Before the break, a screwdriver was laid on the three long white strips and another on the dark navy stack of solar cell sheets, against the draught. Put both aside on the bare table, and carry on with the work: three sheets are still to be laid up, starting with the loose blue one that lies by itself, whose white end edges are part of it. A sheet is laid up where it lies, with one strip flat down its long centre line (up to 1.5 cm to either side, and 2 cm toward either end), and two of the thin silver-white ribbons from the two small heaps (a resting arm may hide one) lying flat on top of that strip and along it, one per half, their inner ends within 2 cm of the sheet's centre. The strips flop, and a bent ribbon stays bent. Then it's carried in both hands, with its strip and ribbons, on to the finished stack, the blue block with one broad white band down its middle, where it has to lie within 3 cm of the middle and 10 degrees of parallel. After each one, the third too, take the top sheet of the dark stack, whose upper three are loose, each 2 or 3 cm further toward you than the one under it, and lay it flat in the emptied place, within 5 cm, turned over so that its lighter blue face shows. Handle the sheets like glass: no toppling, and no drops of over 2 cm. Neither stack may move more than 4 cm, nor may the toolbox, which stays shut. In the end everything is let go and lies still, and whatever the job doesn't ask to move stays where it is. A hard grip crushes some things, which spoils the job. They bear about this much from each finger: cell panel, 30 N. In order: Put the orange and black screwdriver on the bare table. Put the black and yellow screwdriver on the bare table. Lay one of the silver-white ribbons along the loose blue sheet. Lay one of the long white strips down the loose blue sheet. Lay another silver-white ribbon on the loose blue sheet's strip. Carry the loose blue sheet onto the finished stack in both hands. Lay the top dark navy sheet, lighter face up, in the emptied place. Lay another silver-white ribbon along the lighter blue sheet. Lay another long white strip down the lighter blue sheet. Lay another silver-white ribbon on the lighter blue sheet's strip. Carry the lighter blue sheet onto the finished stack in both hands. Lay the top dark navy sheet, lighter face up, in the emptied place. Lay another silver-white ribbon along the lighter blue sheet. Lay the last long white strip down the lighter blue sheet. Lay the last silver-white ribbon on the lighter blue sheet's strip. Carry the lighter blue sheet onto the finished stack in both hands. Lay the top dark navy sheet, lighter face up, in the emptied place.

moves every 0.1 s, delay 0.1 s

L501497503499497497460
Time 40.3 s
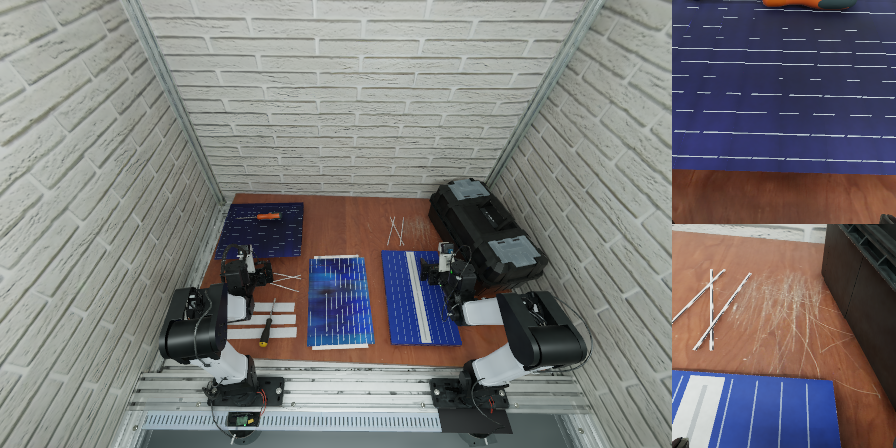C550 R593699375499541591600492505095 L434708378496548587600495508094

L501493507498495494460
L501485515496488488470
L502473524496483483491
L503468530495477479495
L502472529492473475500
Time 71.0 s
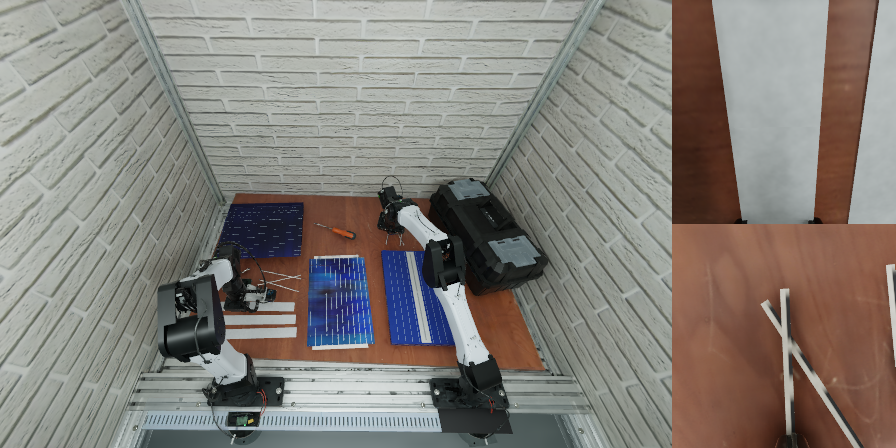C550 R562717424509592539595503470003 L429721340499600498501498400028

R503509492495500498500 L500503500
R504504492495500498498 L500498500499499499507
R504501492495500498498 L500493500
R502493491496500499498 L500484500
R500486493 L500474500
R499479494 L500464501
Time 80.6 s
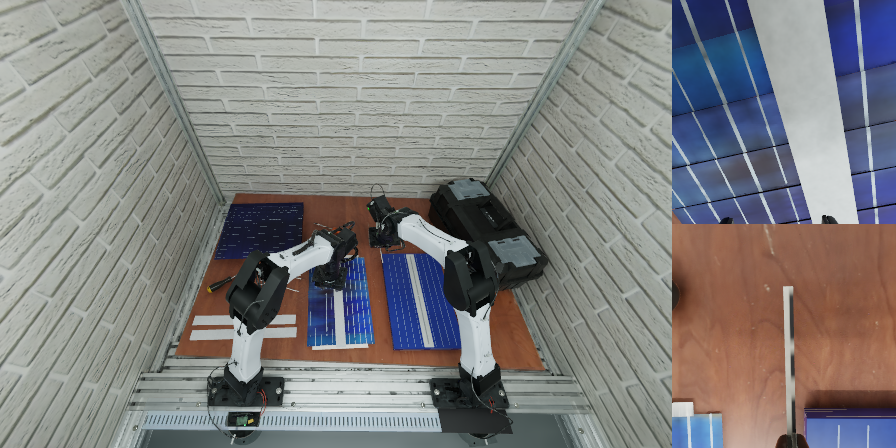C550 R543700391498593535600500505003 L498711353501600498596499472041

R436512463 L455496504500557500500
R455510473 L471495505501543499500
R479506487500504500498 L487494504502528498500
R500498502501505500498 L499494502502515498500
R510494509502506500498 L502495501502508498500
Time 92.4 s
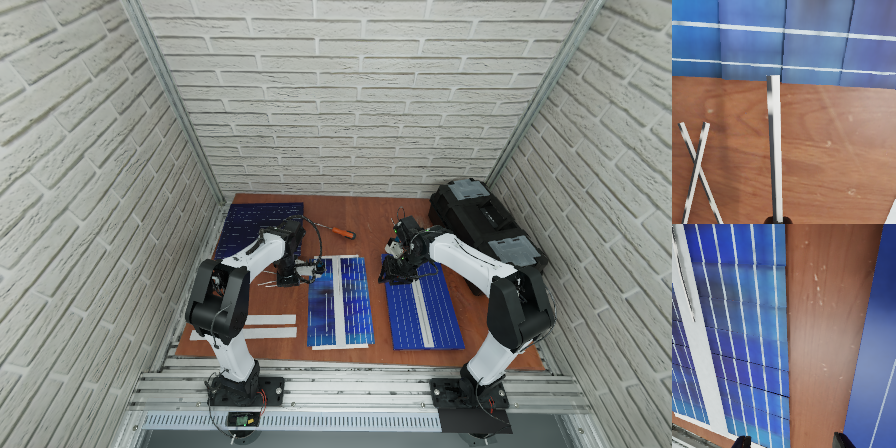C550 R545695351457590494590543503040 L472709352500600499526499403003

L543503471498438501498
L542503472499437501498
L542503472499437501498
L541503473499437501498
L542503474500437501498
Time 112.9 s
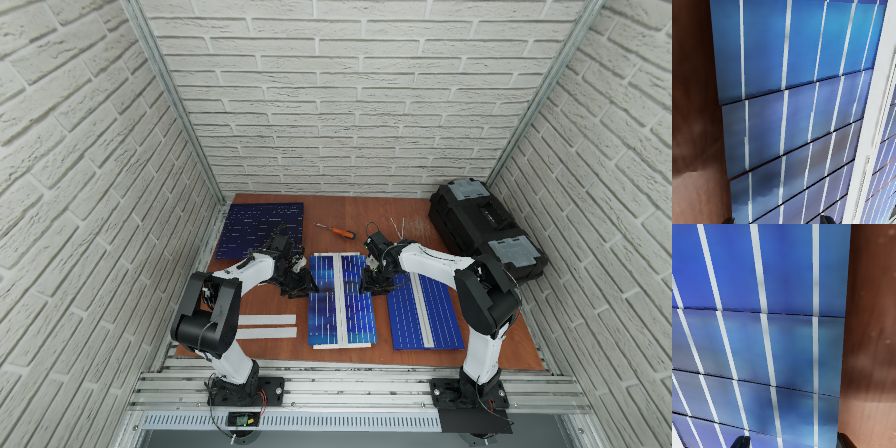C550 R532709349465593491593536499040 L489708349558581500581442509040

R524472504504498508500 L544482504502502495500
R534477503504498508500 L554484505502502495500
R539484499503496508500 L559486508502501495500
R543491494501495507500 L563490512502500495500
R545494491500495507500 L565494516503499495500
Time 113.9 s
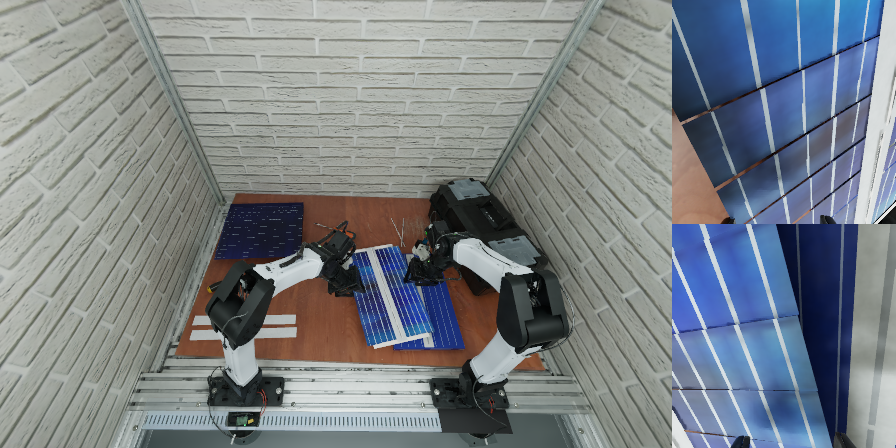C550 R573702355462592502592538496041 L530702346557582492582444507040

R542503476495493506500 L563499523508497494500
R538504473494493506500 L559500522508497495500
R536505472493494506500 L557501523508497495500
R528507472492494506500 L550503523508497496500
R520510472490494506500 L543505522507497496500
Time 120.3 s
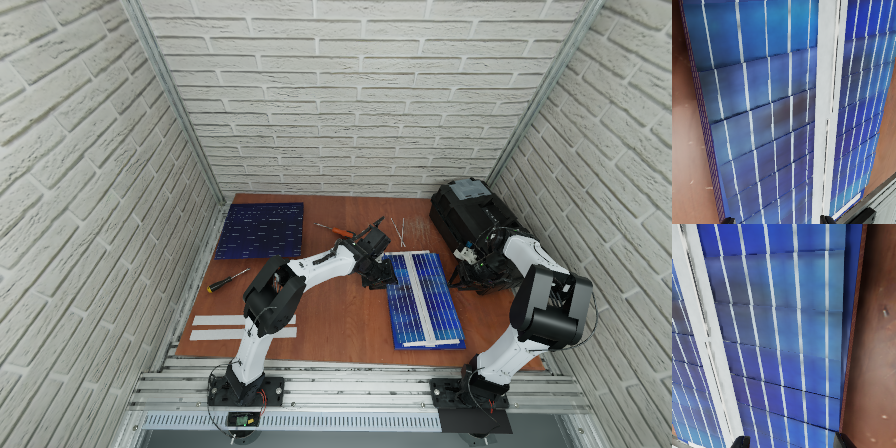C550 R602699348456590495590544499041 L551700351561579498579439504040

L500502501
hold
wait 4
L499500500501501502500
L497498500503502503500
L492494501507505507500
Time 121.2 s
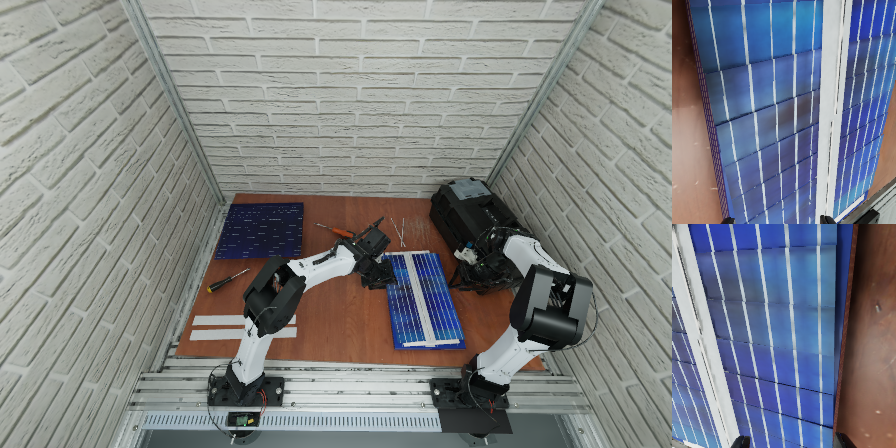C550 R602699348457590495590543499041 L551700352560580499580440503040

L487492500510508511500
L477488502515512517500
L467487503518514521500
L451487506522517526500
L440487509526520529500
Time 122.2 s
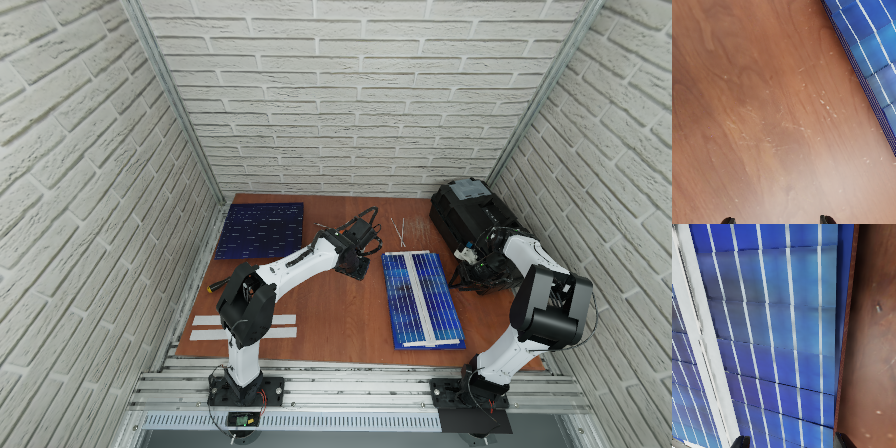C550 R602699348456590495590544499041 L515694360518593531587500451040

L417498533531524535500
L425495534531523532500
L432494534530522530500
L440495530528521527500
L447495528527520525500
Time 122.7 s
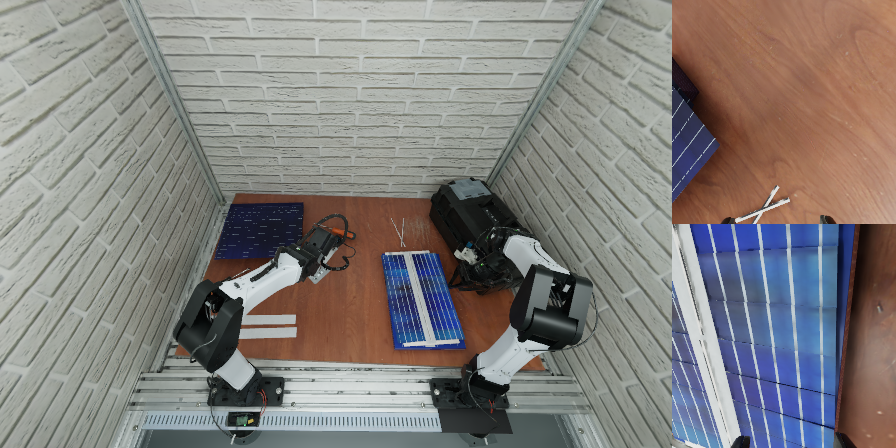C550 R602699348456590495590544499041 L482696369496582558563547438040

L454495525525518523500
L460494524525517521500
L464494522524516519500
L465495520523516517500
L470495518522515515500
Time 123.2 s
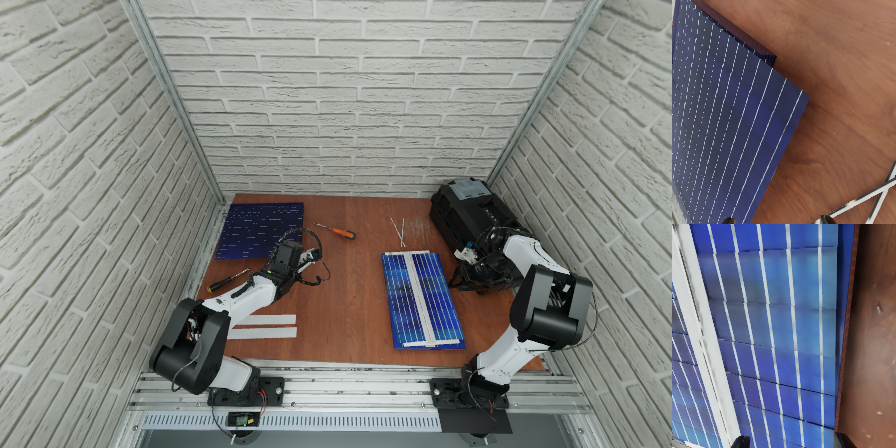C550 R602699348456590495590544499041 L461700374488565575536573442040

L475494517521515513500
L481495516520516512500
L482498516519515511500
L484505514517514511500
L487507512516514510500
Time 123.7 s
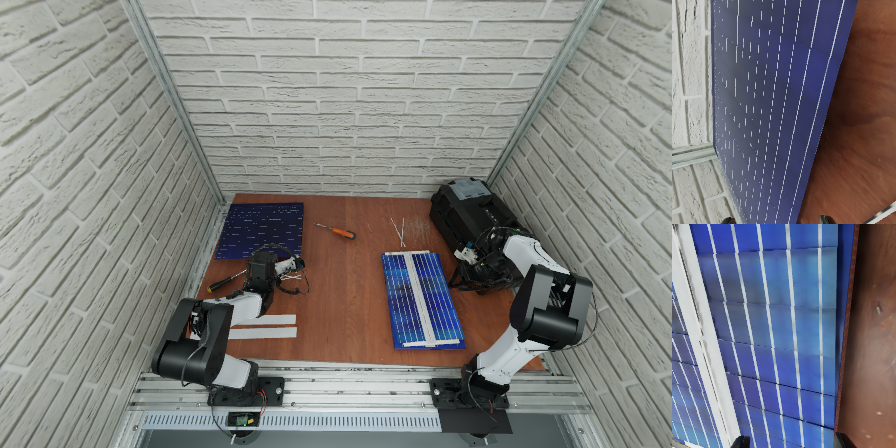C550 R602699348456590495590544499041 L446704379489550586516586452040

L492505512515513508500
L494504512515512506500
L501501511513510504500
L505501509510508502500
L508498506508506500500
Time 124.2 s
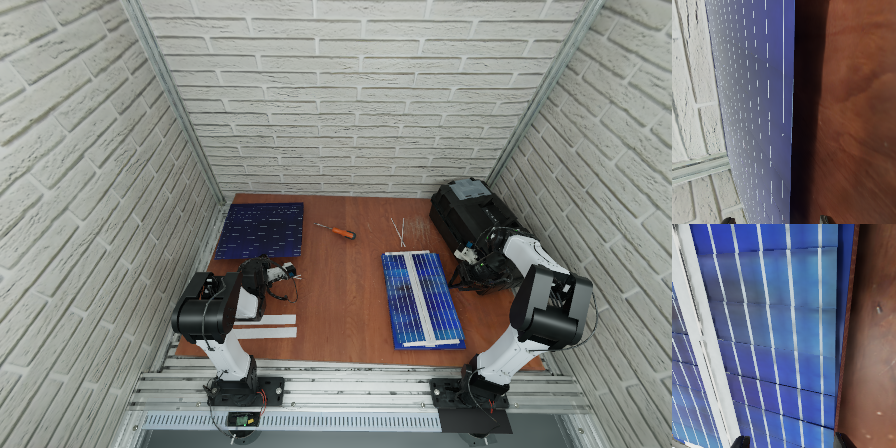C550 R602699348456590495590544499041 L441711382493541591504591459040

L507498504506504499500
L506499501504503498500
L505499500503503498500
L505500499502502498500
L505501499502502498500
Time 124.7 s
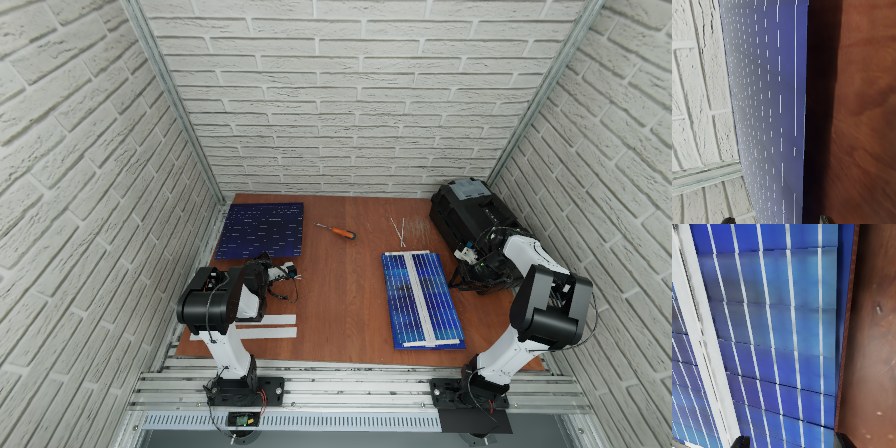C550 R602699348456590495590544499040 L442710384495537593503593463040

L504502499
L504503498
L503503497
L502502498
L501501499
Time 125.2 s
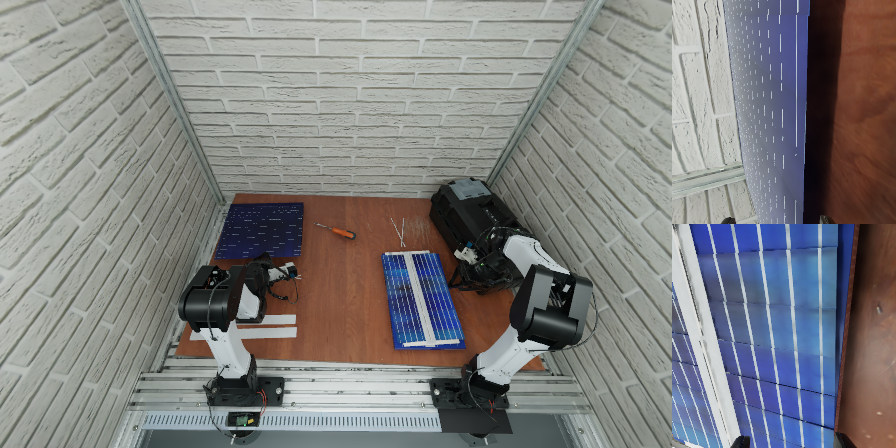C550 R602699348456590495590544499040 L443710384496536593503593464040

hold
hold
hold
hold
hold
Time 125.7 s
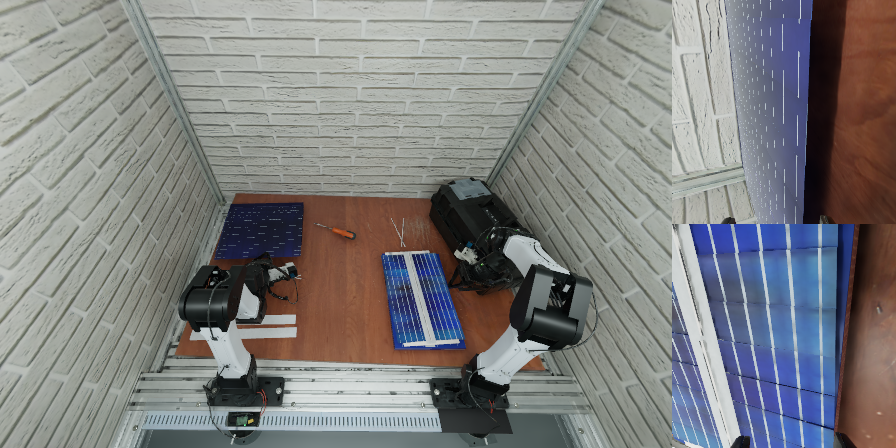C550 R602699348456590495590544499040 L443710384497536593504593465040

hold
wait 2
L500501500499500500526
L500501501499500500526
L500501504499500500515
L500501507
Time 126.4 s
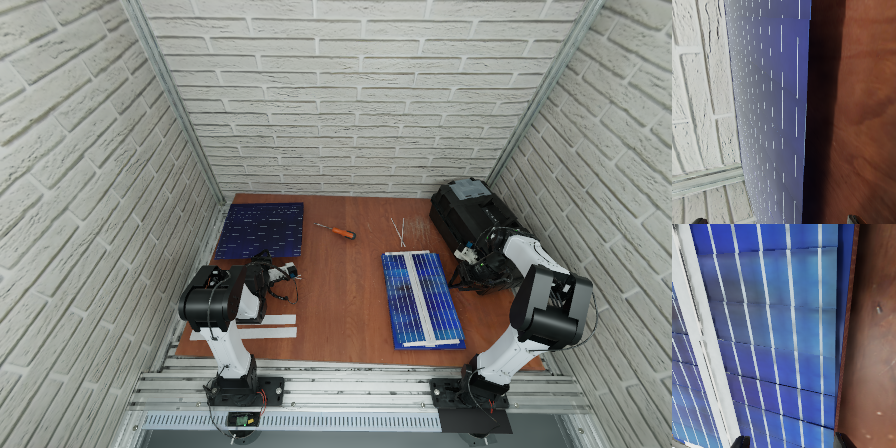C550 R602699348456590495590544499040 L443710384497536593504593464065

L500499512501500500500
L499498518
L499496521503500501500
L499494522503500501500
L499495518
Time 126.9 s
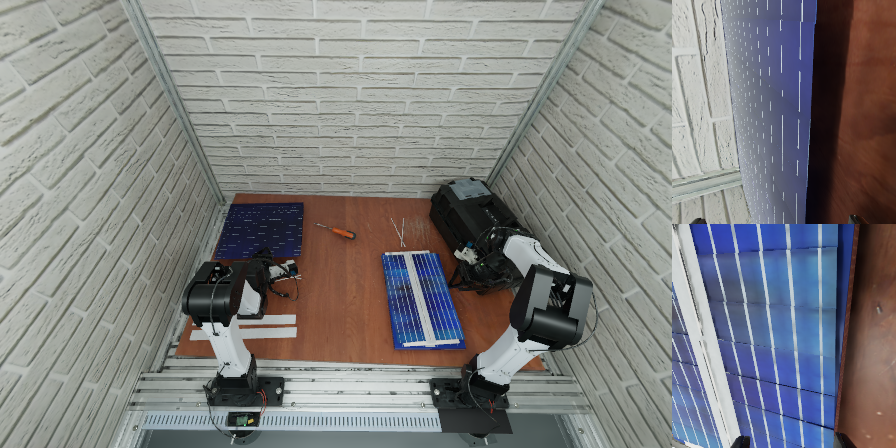C550 R602699348456590495590544499040 L443711388497536593504593464066

L499495515
L499497510
L499498507
L499499505
L499498505
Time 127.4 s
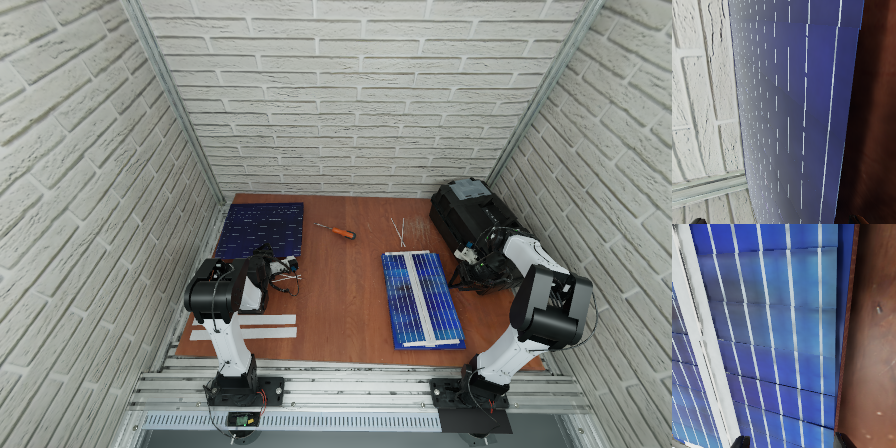C550 R602699348456590495590544499040 L443710391497535594504594465066

L499498505
L499498505
L499498504
L499499502
hold
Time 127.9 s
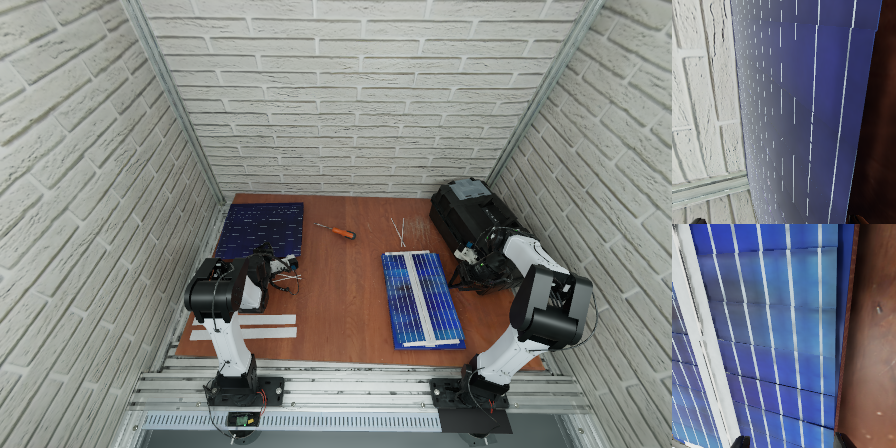C550 R602699348456590495590544499040 L443710392497534594504594466066

hold
hold
L499497501501500500460
L499495501501500500460
L499488501502500500460
L500481500502500500478
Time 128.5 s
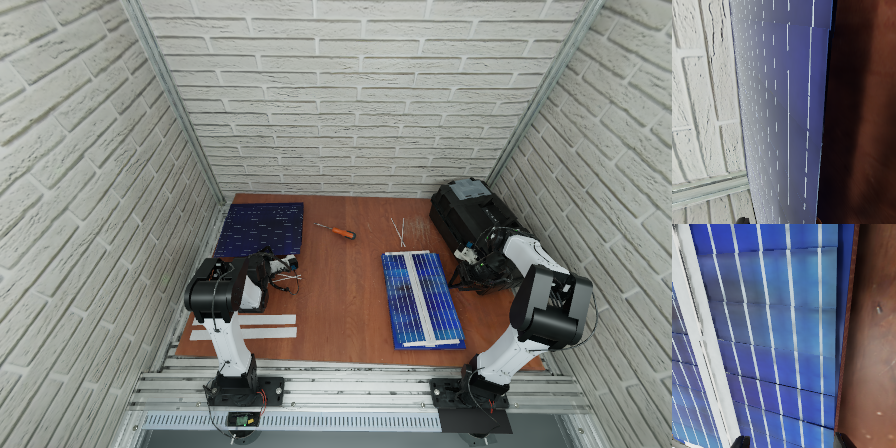C550 R602699348456590495590544499040 L443710392496535594504594465017

L500474501503500500489
L500468501505500500500
L500477500
L500487498
L500491499
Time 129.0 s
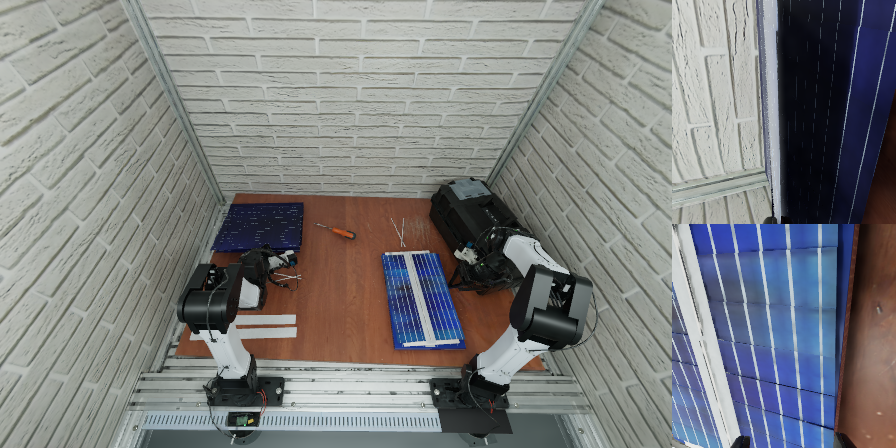C550 R602699348456590495590544499040 L443703392496532595504595468003

L500492499
L500493499
L500493499
L500493499
L500493499
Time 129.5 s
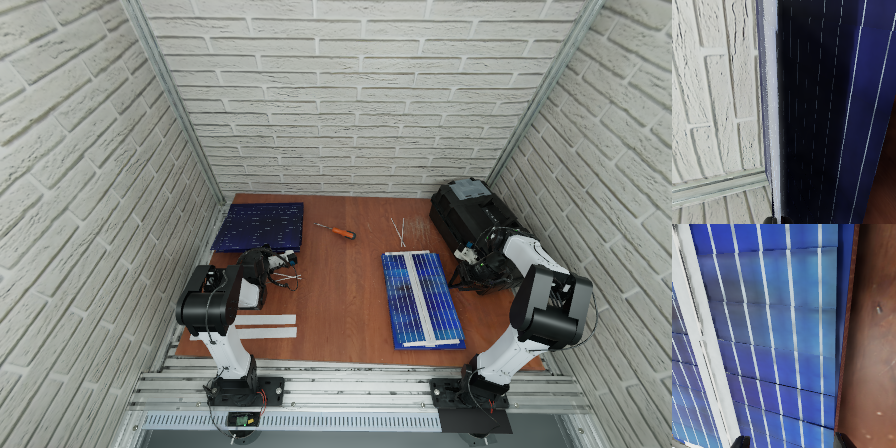C550 R602699348456590495590544499040 L443703392496532595504595468003

L500494499
L500495500
L500497500
L500498500
L500498500
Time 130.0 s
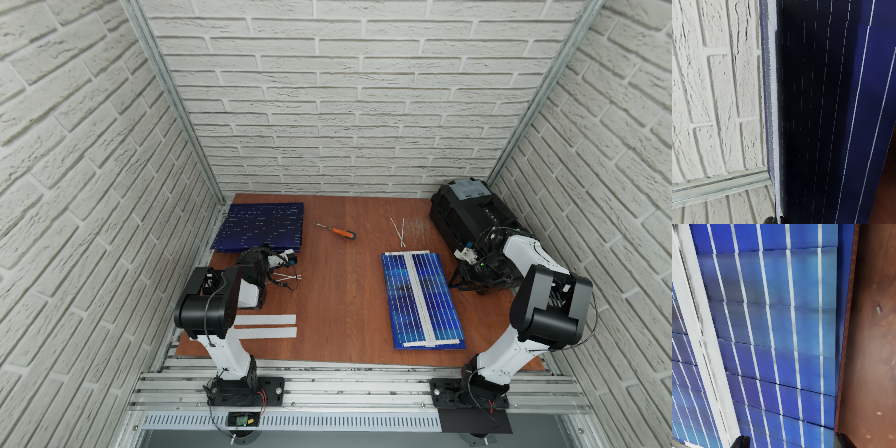C550 R602699348456590495590544499040 L443701392496532595503595468003

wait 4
L500495500
L500491499499500500500
L501480498497500499500
L501472497495500498500
L502467498493499496500
L503469499491498493500
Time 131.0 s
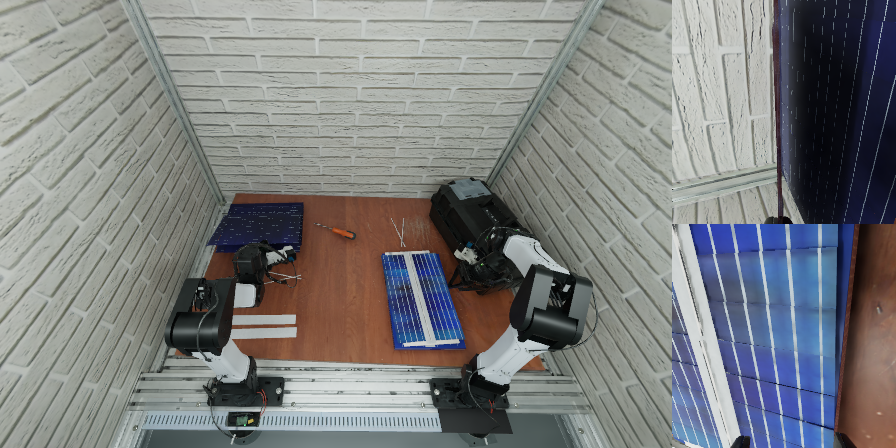C550 R602699348456590495590544499040 L443690392497531595504595469002

L505476497487497490500
L506481495484496488500
L507482494483495486500
L508480494483494484500
L509478493482494483500
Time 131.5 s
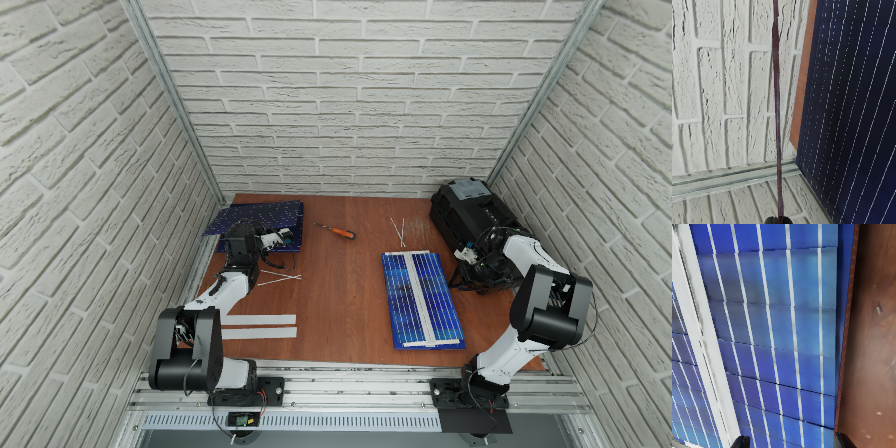C550 R602699348456590495590544499040 L444674392498540592516590461002

L509477493481493482500
L510475491481492481500
L512476489481491480500
L515478488480490478500
L517482488478488477500
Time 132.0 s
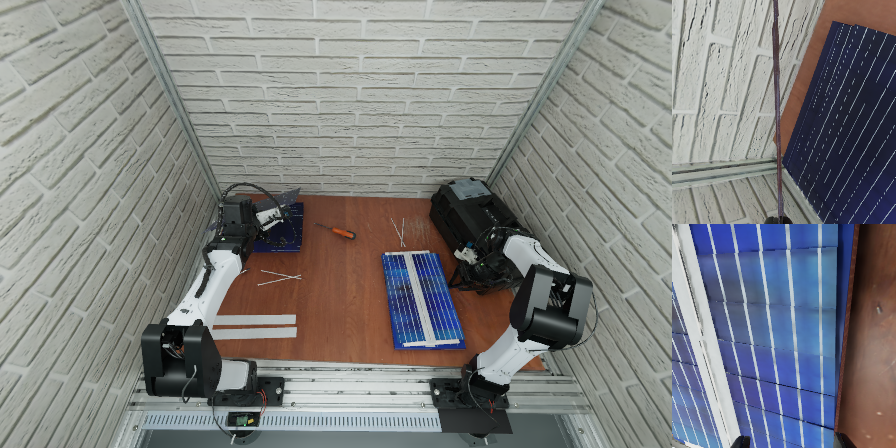C550 R602699348456590495590544499040 L448655392500552585538579452002

L519486488476486476500
L520490486475485475500
L521492483474483474500
L522492481474481473500
L529494479473478470500
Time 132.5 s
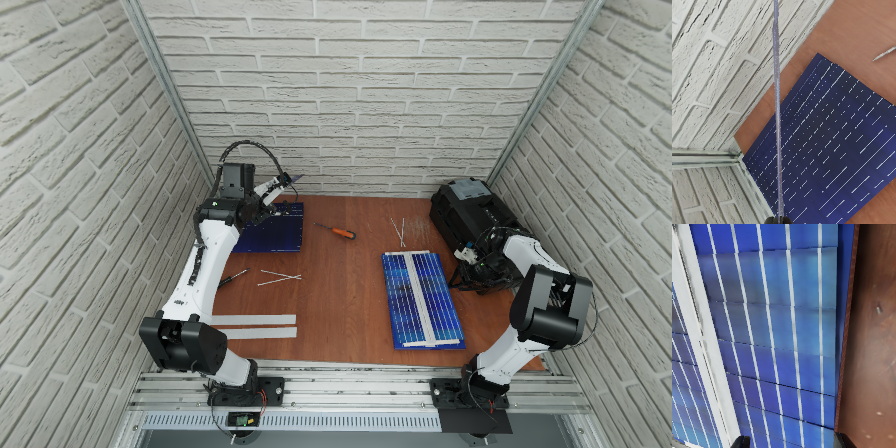C550 R602699348456590495590544499040 L455639390505566575566554447002

L535496476472475467500
L541506473472474464500
L542514471471473463500
L537522469469477464500
L533523473470482465500
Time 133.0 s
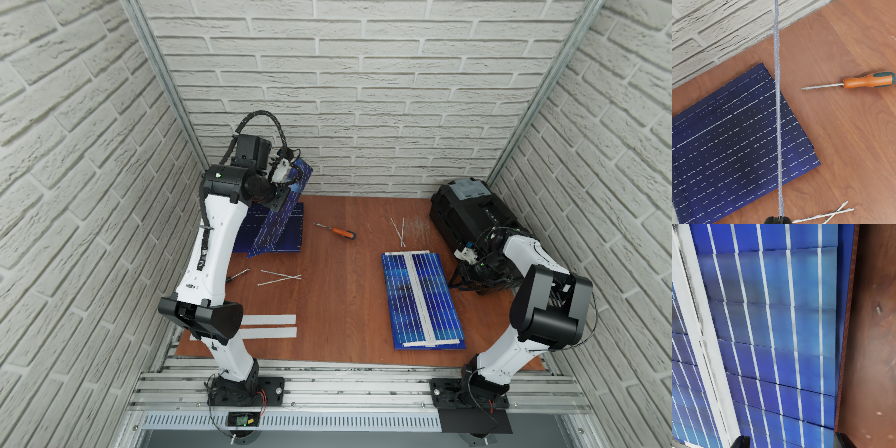C550 R602699348456590495590544499040 L470632383518578560592509461002

L527525475470489466500
L525526476471495466500
L521528479472500466500
L521531479473502466500
L523531476476504465500
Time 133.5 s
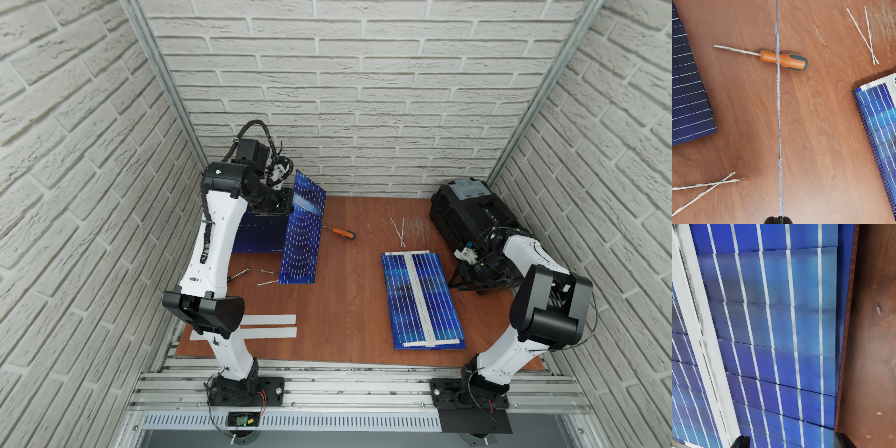C550 R602699348456590495590544499040 L477642376545582536589462475002

L526527476480505464500
L526530479483505463500
L525535483484505463500
L523544487485505464500
L522547489487504466500
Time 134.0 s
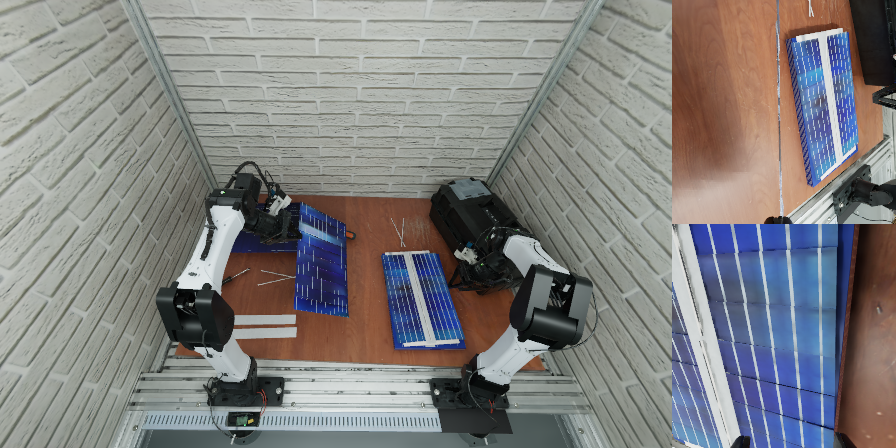C550 R602699348456590495590544499040 L483660365575565512566425491002

L520549490490504468500
L518549492491503470500
L515548495493503473500
L512551498493503476500
L509548499495502482500
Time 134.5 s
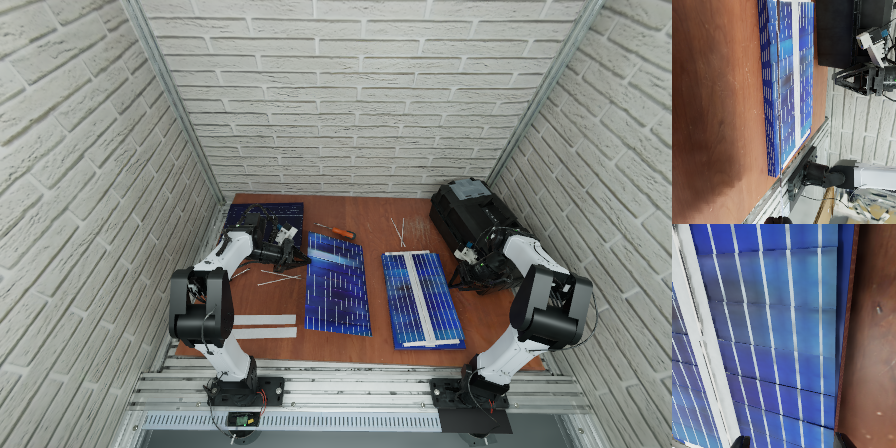C550 R602699348456590495590544499040 L488683360592540502540408504002

L507544500498502486500
L505536500500501490500
L504533501500501493500
L503530499500501494500
L502529498499501495500
